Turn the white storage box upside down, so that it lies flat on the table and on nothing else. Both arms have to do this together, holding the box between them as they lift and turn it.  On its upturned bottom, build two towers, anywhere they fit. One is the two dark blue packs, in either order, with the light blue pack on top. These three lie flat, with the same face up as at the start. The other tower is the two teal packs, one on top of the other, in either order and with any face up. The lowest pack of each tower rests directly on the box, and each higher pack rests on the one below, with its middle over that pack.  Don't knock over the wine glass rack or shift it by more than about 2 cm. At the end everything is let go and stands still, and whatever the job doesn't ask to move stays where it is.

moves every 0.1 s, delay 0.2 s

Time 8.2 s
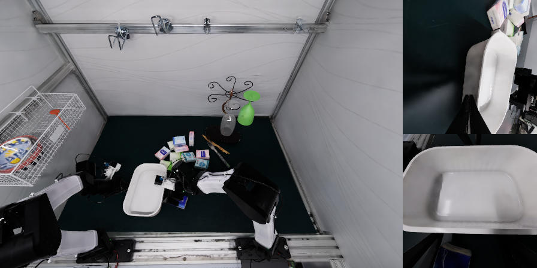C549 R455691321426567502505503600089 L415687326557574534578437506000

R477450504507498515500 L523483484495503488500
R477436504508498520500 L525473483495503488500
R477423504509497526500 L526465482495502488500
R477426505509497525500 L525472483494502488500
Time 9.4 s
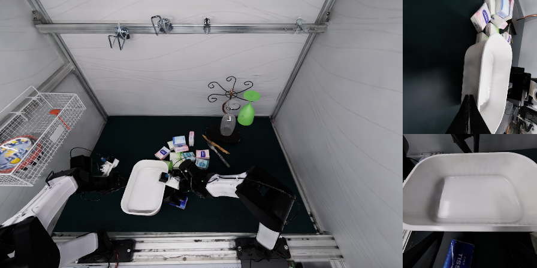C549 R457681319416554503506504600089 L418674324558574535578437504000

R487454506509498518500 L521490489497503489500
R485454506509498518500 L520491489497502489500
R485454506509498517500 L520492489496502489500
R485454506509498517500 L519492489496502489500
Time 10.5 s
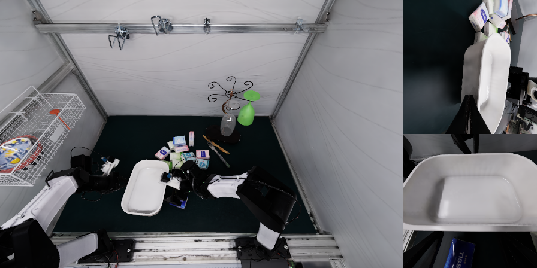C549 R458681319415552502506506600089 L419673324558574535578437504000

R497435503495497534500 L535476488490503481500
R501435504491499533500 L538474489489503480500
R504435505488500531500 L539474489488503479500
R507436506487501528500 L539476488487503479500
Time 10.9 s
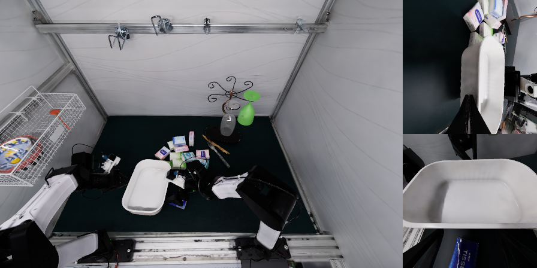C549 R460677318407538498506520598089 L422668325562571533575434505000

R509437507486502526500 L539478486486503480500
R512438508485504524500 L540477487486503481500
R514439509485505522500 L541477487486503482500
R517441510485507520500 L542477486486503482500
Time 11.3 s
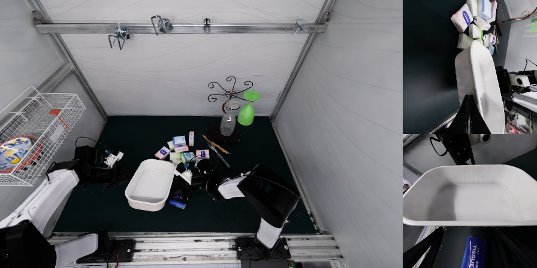C549 R465672318403523493505545589089 L428662328567568531570428506000

R519443511485507519500 L543477486486503482500
R521448512484508517500 L544478485487503483500
R523452512483509516500 L546477485488503483500
R523456511482510514500 L546478483489503484500
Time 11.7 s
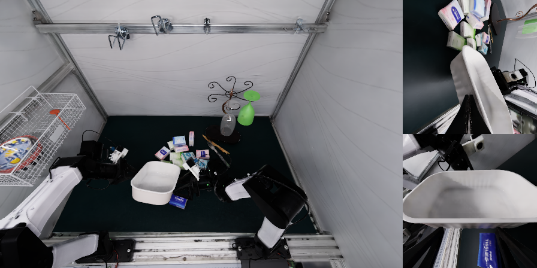C549 R472665318401512493503567574089 L435657329570566528566426511000

R523458510481510512500 L545478482490503485500
R521461512480511511500 L543478482491503486500
R520465513479512510500 L541480481492504488500
R518471515478513508500 L540481481493504489500
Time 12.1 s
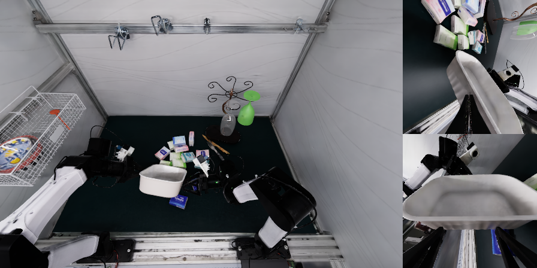C549 R480660317400504495500583555089 L443654329572564527562423516000

R517476515477513507500 L540480483495504489500
R515481516475514505500 L539479485497504488500
R513487516473513504500 L538478486499504488500
R511491517472513502500 L538479489500504487500
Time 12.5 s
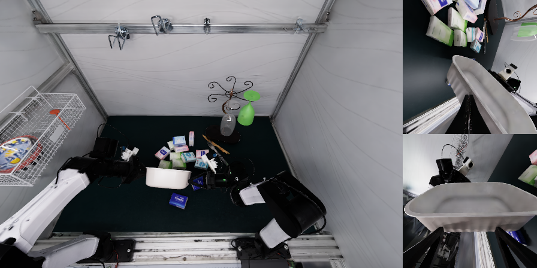C549 R487655319400499502500594535089 L448653328570566527562425523000

R511494519471514501500 L539479491501504487500
R511497520470514500500 L540480494502504487500
R511501518468513498500 L541480498503504487500
R511505515468512497500 L541480502505503486500
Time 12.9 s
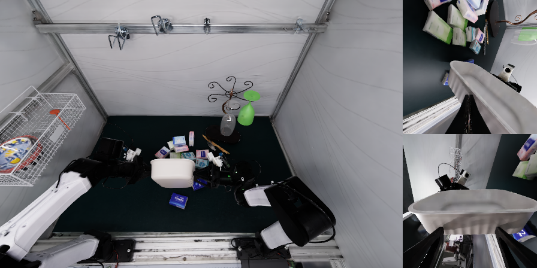C549 R491652323401499512501599512089 L452653328568568529561426529000

R511507513468511495500 L542479505507503486500
R512509513469512493500 L545478507508503485500
R513511511470511492500 L546477509509503485500
R515512506471510491500 L549476511510503485500
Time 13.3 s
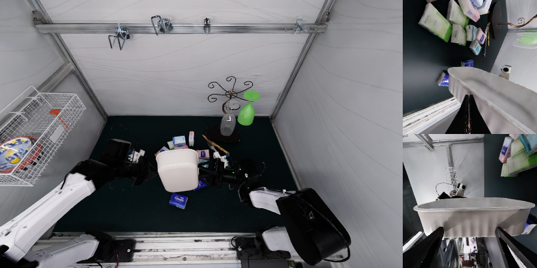C549 R496652328403507523504599485089 L457654328566569531560428534000

R516512501472509491500 L550474513511503485500
R518512495473508490500 L553473513512503484500
R519511490474507490500 L555471514513503484500
R521510485476506490500 L558469512514503483500
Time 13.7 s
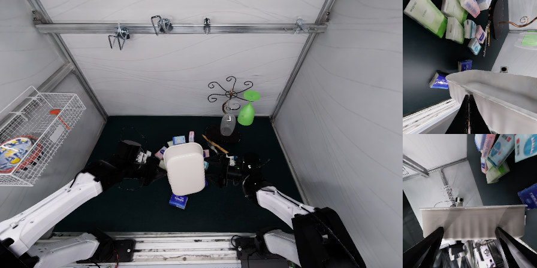C549 R504655332409523534508591459089 L464656328565569531559428536000

R522509481477505490500 L561468512514504483500
R524508477478505490500 L564467509514504482500
R525507475479505491500 L566466508514505482500
R526507473479505492500 L568464506514505481500
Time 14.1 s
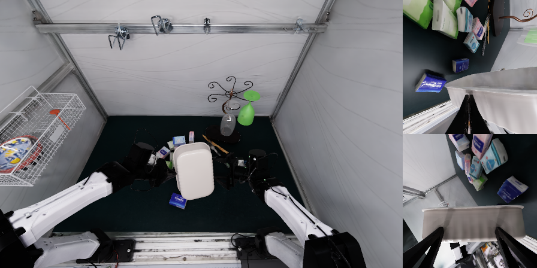C549 R514658332418542540510578439089 L474659328565569531559428536000

R525506472480505493500 L569462504514506481500
R524507472479504493500 L569462502514506480500
R523508471479504494500 L569461501514506480500
R522508470478504494500 L569461499513506479500
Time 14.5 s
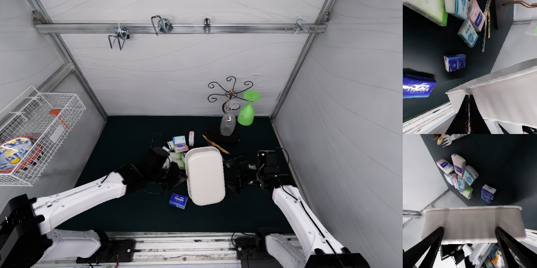C549 R526661328430560540510563423089 L486663325566569529561428534000

R511506475483501498500 L558457502513505479500
R511506475483501498500 L559457501512506479500
R513507474481502498500 L562458499512506479500
R509504477485502500500 L558455502512505478500
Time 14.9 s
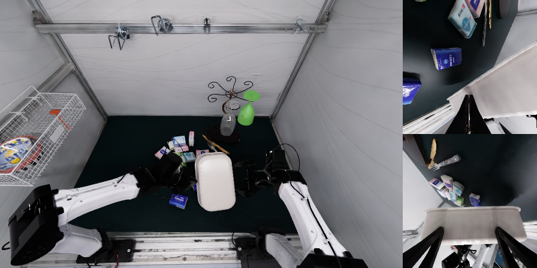C549 R534663324440572535509550414089 L495667322567570526562429532000

R510506475482502499500 L559458499512506479500
R511508474480503499500 L561460497511506479500
R517510474475505498500 L567463496512507479500
R517514473473505498500 L568466495511507480500
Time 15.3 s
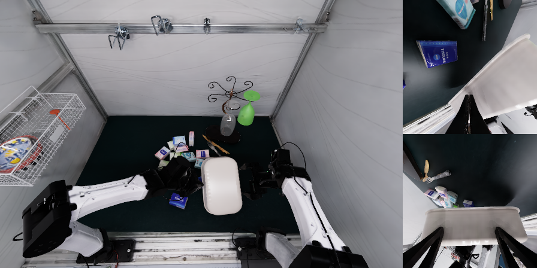C549 R542666321448581528507536407089 L503669320567570524564429529000

R515514473472505499500 L566468493510507480500
R512519476473505499500 L565471493510506481500
R509525479474505500500 L564474493510506481500
R500529485481504503500 L555482496510505482500
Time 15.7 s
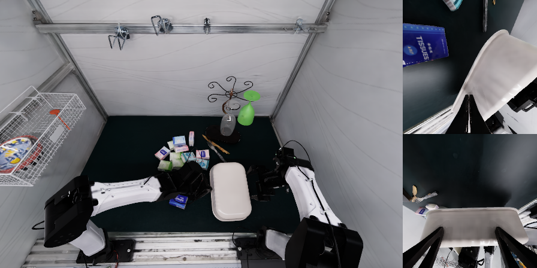C549 R552672317458590511504513401089 L512675317566572522567430525000

R493527490488503505500 L548484499509504482500
R488521493494503507500 L543478502509504481500
R485520492495503508500 L541476502509504480500
R484519491495503509500 L541475501509504479500
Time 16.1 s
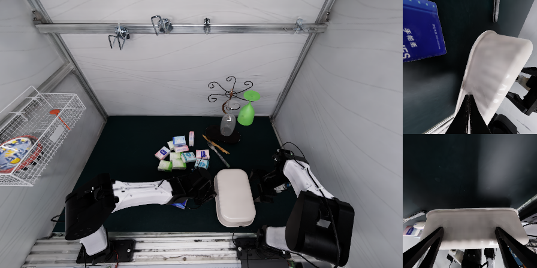C549 R556682316462593499503501400089 L516685315563575520571434525000

R482517489495503509500 L540476501509504479500
R481512488495503510500 L540473500509504479500
R480507486494503510500 L538471499509504479500
R480506485493503510500 L538469498508505479500
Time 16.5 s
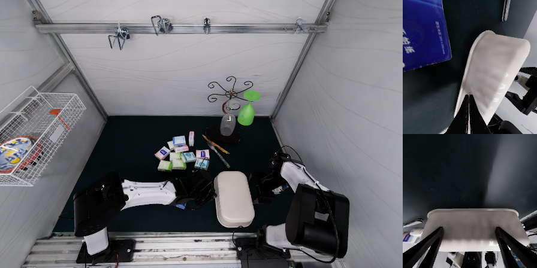C549 R556687316463593500503501400089 L516690316562576520572435525000

R481507483492503510500 L537470497508505479500
R481508482492503510500 L537471497507505480500
R481509481491503510500 L536471496507505481500
R481510480491503510500 L536473496507505481500
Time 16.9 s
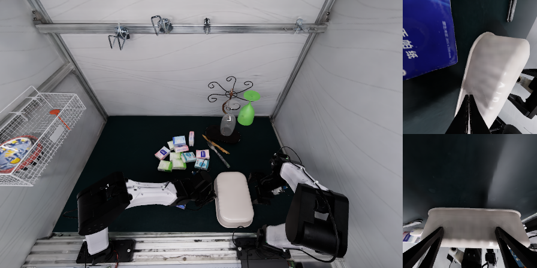C549 R556688316462593500503501400089 L516691316562576521572435525000

R481510480491503510500 L536473496507505481500
R481509480491503510500 L536473496507505481500
R480508480491503510500 L535473496507505481500
R480507479490503510500 L535473496507505482500
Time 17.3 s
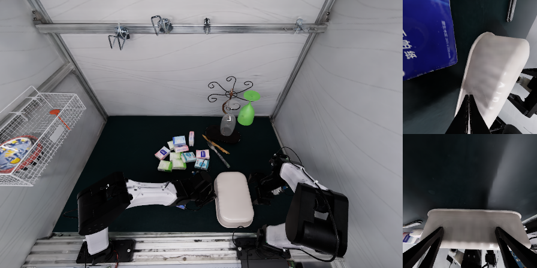C549 R556689316463593500503502400089 L516691316562576521571435525000

R480506479491503510500 L535473496506505482500
R480506480491503510500 L535473496506505482500
R480506479490503510500 L535473496506505482500
R480506479490503510500 L535473496507505482500
R480506480491503510500 L535473496506505482500
R487506483492503506500 L528478497506503485500
R494506487494503503500 L520483499505502489500
R500506489495503500500 L513490500504501493500
R505507491495503497500 L506496500503500496500
R509499485493502498500 L496491497502501499500
R514491479491500499500 L485486494502502501500
R516472480492498498500 L479468497505505504500
R517457485495495496500 L476452502508507506500
R517459491501489493500 L478456514513511508540
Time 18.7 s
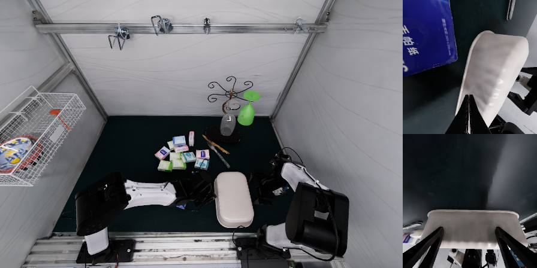C549 R558686316462593499502500400089 L514689314562576519573435523000

R519468493505485490500 L481468524517514509540
R518481490505483489500 L478486525517516513540
R518488491505482488500 L476496523516517516529
R518491493506481488500 L477496522516518516521
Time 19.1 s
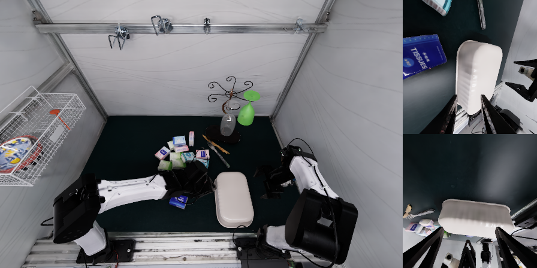C549 R563675319468595504514509401089 L510676320560577522578438506046

R519490495507481487500 L478495524516519515508
R519489496507481486500 L477498524515519516500
R519489497507482486500 L477501524514520517500
R520489498507482485500 L478502524513520517500
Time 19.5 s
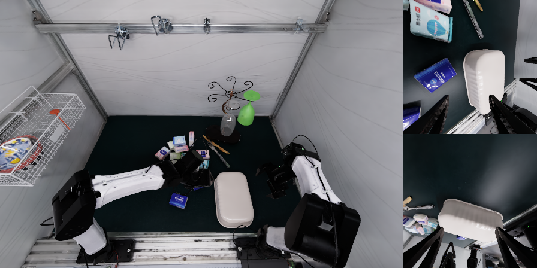C549 R567673320475597507533516407089 L504672327554581524584448483068

R521489499507482485500 L477503523512521517500
R522489501507482484500 L476502523511521517500
R522488502507482484500 L476502523511521517500
R523488503507482483500 L477502523510522517500
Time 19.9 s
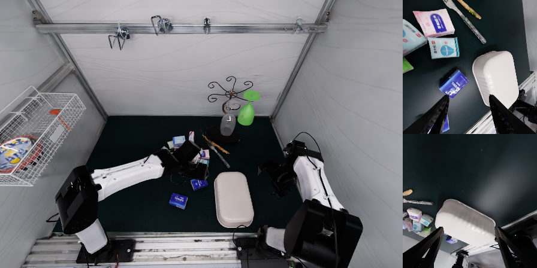C549 R570670321483598511551519416089 L498671335548585523585463462068

R523487503507482483500 L477502523509522517500
R523487503507482483500 L476502524509523517500
R523487504507482482500 L475502523508523517500
R524487504507482482500 L474502522507523517500
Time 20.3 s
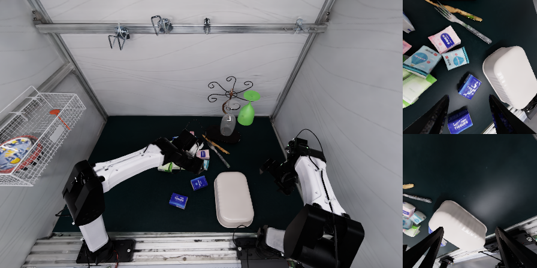C549 R574667323491598516567518428089 L493669343542588522578477442068

R524486505507482482500 L474502522506524517500
R524485505506482481500 L474503522505524517500
R525484506506483481500 L473503522504524517500
R524484505505485481500 L474502523504524516500
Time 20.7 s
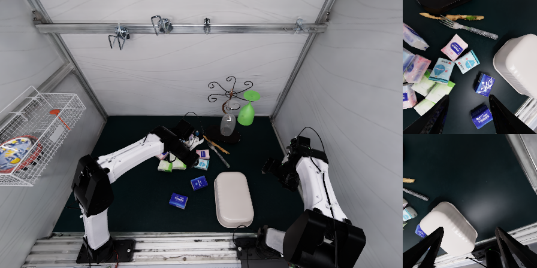C549 R578665325499598521581513443089 L487667351536591519565490425068

R523485505505486482500 L476502525504523515500
R519487503504491485500 L483511523504518512500
R516489501504494489500 L489519519503513510500
R513490500503498491500 L493525514501508508500
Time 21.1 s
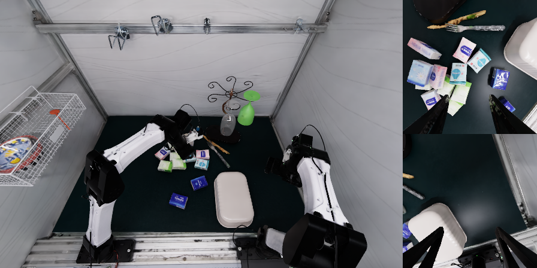C549 R582662327506597525590505457089 L482665361531594517549500413068

R512491500503500493500 L496523513502505507500
R511492499502501493500 L496516513502503505500
R511492499502501494500 L496513511502501504500
R510492499502502494500 L497512510502499503500
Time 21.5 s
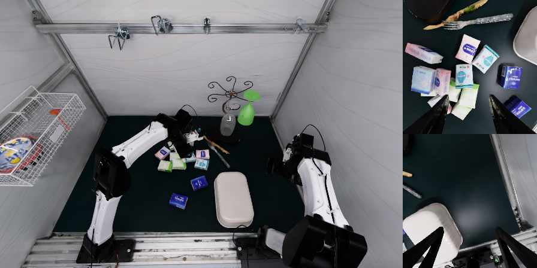C549 R583662327508596526592503461089 L481671363527595514541502409068

R510492499502502494500 L497514507501498503500
R510493499502502494500 L498516506501498503500
R510493499502502495500 L499518506501498503500
R510493499503502495500 L498520506501497503500
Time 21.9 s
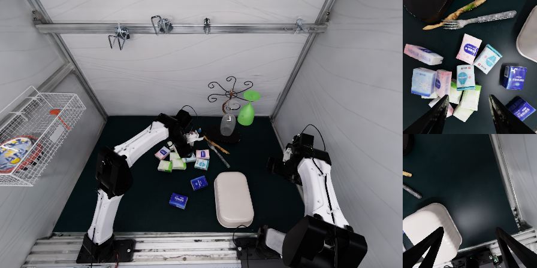C549 R583662327508596526592503461089 L481672364527595514541502409068

R509493499503502495500 L498519505500497503500
R509493499502502495500 L497517504500497503500
R509493499502502495500 L497514504500498503500
R509493499502502495500 L497511504501498503500
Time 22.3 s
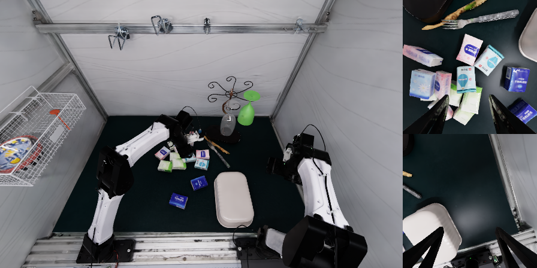C549 R583662327509596527592502461089 L482674365527595514541502409068

R509494499502502495500 L497511504501498503500
R509494499502502495500 L497511503501497503500
R509493498502502495500 L497512503501497503500
R509493498502502495500 L497512503501498503500
R509494498502502495500 L496511503500498503500
R509494499502503495500 L497510503501498503500
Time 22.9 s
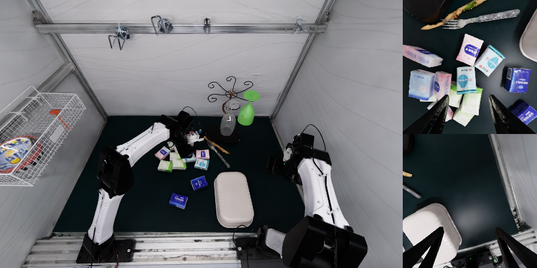C549 R583662327509596527592502461089 L482674365527595514541502409068

R509493499502503495500 L497510503500498503500
R509494498502503495500 L497510503500497503500
R509494498502503495500 L496510503500498503500
R509494498502503495500 L497510503501498503500
R509494498502503495500 L497509503501498503500
R509494498502503495500 L497509503501497503500
R508495499501502496500 L497509503501498503500
R506497499501502498500 L497509503501498503500
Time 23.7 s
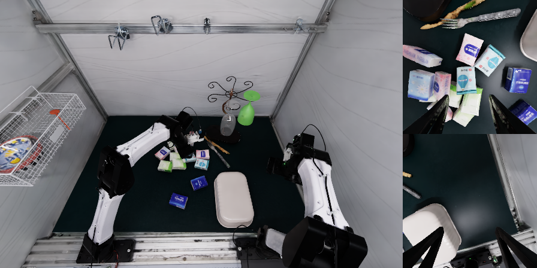C549 R584661327511595528592501461089 L482675365527595514541502409068

R503499500 L497509503501498503500
R502499500 L497509503501498503500
L496509503501497503500
L497509503500498503500
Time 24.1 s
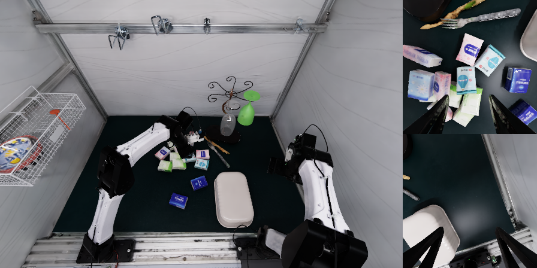C549 R585660327513595528592500460089 L482675365527595515541502409068

L498508501
L499506501
L499504501
L499502501
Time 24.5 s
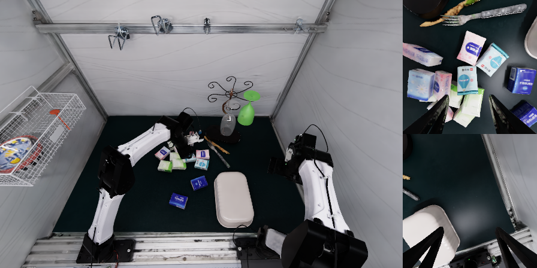C549 R585660327513595528592500460089 L481676365525596515541503409068

L499502501
L501511503499496503500
L503519505497494505500
L505531507495493506500
L505539506495492507500
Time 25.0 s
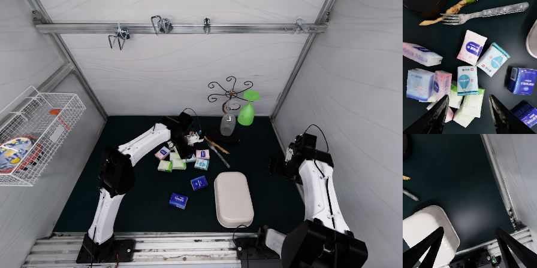C549 R585660327513595529591500460089 L481678367524596515543503410068

L504538502496494505500
L504534500498496504500
L505523501
L504520502
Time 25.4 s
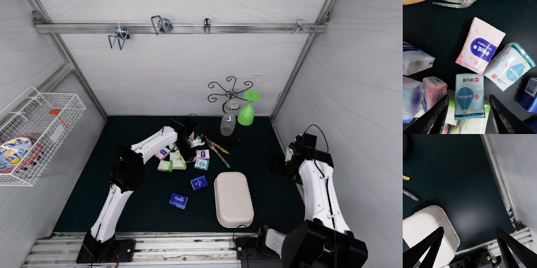C549 R585660327513595529591500460089 L482691368518598511548501412068

L503514500
L502509500500499500500
L501506499499499500469
L501505498499499500469
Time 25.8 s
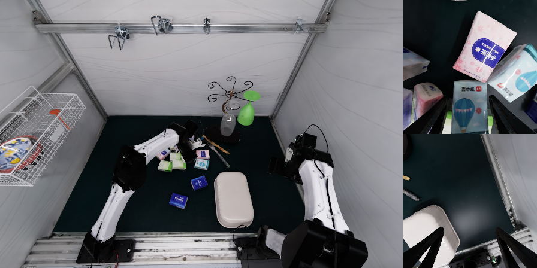C549 R585660327513595529591500460089 L483694369518598512548502412068

L500505498499499501483
L501505498499499501495
L500505498499499501495
L500505498499499501495
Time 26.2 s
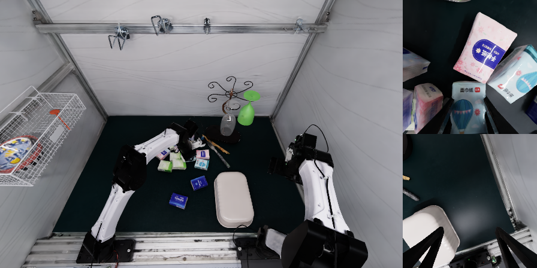C549 R585660327513595529591500460089 L483694369518598512548502412042

L496495491496499503505
L492484485493499505500
L494463487494499503500
L498447491497499502500
L510441487502502497500
L519442480504504494500
L526460467502507493500
